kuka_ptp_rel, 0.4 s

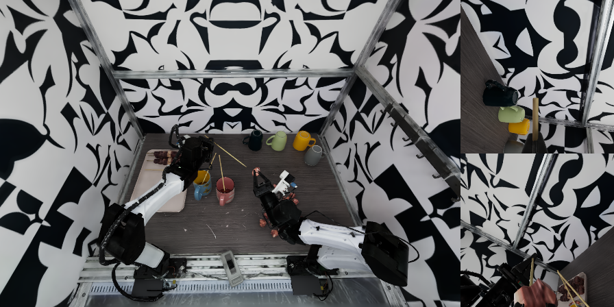R joints 57 68 24 57 37 56, 270 -75 284, 93 33 18, 30 -36 -88, 17. L joints -26 86 64 9 -8 -86, 445 105 281, 91 -33 -25, 20 -18 96, 3. Camera -128 41 909, 62 -2 -78, -2 -100 1

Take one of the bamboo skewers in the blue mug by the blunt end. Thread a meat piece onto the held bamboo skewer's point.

R: PTP_REL {A1 1.15, A2 3.15, A3 1.55, A4 1.90, A5 1.78, A6 -0.71}
R: GRIP(13.8)
L: PTP_REL {A1 -0.01, A2 -0.16, A3 -0.08, A4 -0.05, A5 -0.04, A6 -0.09}
L: GRIP(0.0)
